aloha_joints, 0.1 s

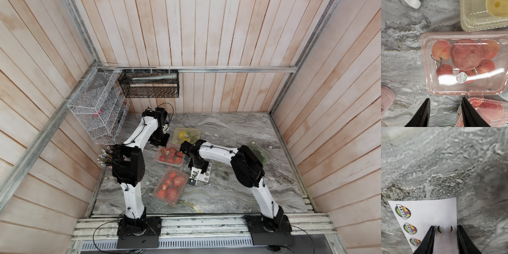R joints 50 130 99 -62 2 -108, 272 11 15, -2 -7 -100, 37 93 -7, 30. L joints -12 113 102 -78 0 2, 371 222 139, 1 0 -100, -26 -97 0, 40. Camera -123 67 901, 64 -1 -77, -2 -100 0
[-0.217, 1.980, 1.781, -1.362, 0.004, 0.038, 0.43, 0.875, 2.271, 1.735, -1.089, 0.032, -1.892, 0.33]

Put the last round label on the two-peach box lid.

[-0.216, 1.992, 1.793, -1.387, 0.001, 0.050, 0.43, 0.879, 2.277, 1.713, -1.063, 0.032, -1.889, 0.13]
